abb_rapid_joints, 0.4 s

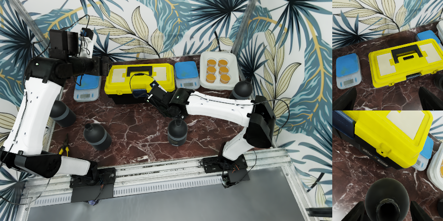R joints 58 84 68 -48 37 16, 263 -73 186, 68 -2 -74, 40 -83 39, 62. L joints -19 79 100 -60 0 0, 351 190 368, 73 -24 -64, -31 -95 0, 86. Camera -181 -28 852, 51 -4 -86, -10 -99 -2
T_ROB_R: MoveAbsJ [57.6,83.8,67.9,-48.2,36.9,16.3], vmax, fine, tool0;
T_ROB_R: g_MoveTo 62.2;
T_ROB_L: MoveAbsJ [-18.8,79.0,100.3,-60.2,-0.1,-0.2], vmax, fine, tool0;
T_ROB_L: g_MoveTo 86.4;

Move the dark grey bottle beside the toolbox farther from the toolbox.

T_ROB_R: MoveAbsJ [57.5,83.4,68.0,-47.9,35.9,16.4], vmax, fine, tool0;
T_ROB_R: g_MoveTo 61.2;
T_ROB_L: g_MoveTo 86.2;
